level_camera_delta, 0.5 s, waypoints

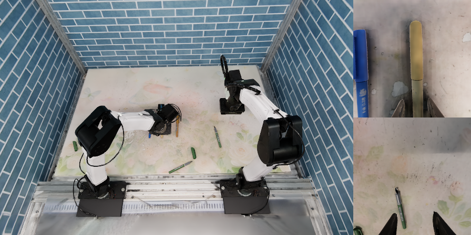R 226 766 510, 0 97 23, 100 0 0, 41. L -95 881 482, -1 92 40, 100 2 -2, 26. Camera 898, -2 85 53, 100 2 0

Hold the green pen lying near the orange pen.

R500500500500500500501 L507437497500502500501
